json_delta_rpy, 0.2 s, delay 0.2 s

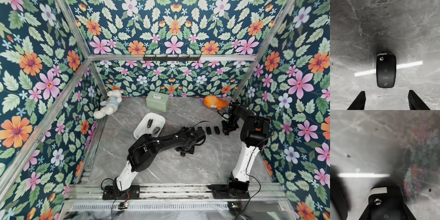R 387 -396 15, -6 0 -100, 1 -100 0, 33. L 225 -62 66, 17 -3 -99, -20 -98 -1, 56. Camera -122 67 896, 63 -1 -78, -1 -100 0

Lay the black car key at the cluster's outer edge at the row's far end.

{"right": {"position": {"x": -1.5, "y": 0.6, "z": 0.0}, "rotation": {"roll": 0.0, "pitch": 0.4, "yaw": -0.1}, "grip": 0.59}, "left": {"position": {"x": 1.6, "y": -1.2, "z": 0.3}, "rotation": {"roll": -0.4, "pitch": -0.3, "yaw": 0.3}, "grip": 0.61}}
